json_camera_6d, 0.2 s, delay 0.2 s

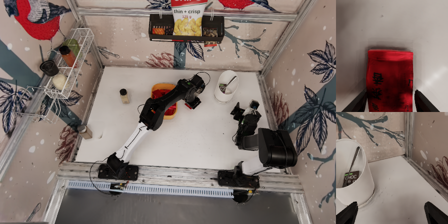R 430 -27 992, 34 -71 62, 93 35 -11, 85. L 149 -56 1138, 22 29 93, 68 64 -36, 62. Camera 974, 0 -51 -86
{"right": {"position": [0.430, -0.027, 0.992], "rotation": [0.137, -0.613, -0.778, 0.932, 0.347, -0.109], "gripper": 0.085}, "left": {"position": [0.149, -0.056, 1.138], "rotation": [0.703, -0.709, 0.053, 0.676, 0.644, -0.358], "gripper": 0.062}}

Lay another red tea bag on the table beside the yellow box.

{"right": {"position": [0.430, -0.027, 0.992], "rotation": [0.137, -0.612, -0.779, 0.932, 0.347, -0.108], "gripper": 0.085}, "left": {"position": [0.157, -0.053, 1.139], "rotation": [0.703, -0.710, 0.031, 0.670, 0.648, -0.361], "gripper": 0.062}}
